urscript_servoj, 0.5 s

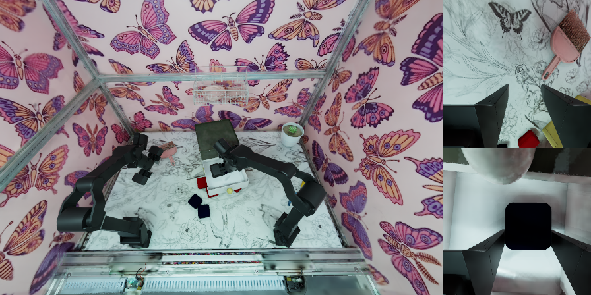R joints 42 94 68 -44 10 22, 290 -80 112, 36 10 -93, 31 -95 2, 54. L joints -1 82 56 -45 1 -68, 307 298 107, 32 -1 -95, 87 -38 30, 45. Camera -133 -50 799, 63 0 -77, -1 -100 -1
servoj([0.7331, 1.6386, 1.1838, -0.7662, 0.1695, 0.3896]) # right
rq_move(95) # right
servoj([-0.0131, 1.4306, 0.9798, -0.7922, 0.0092, -1.1889]) # left
rq_move(122) # left

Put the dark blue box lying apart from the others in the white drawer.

servoj([0.7078, 1.6815, 1.1943, -0.7291, 0.1585, 0.3595]) # right
rq_move(50) # right
rq_move(121) # left
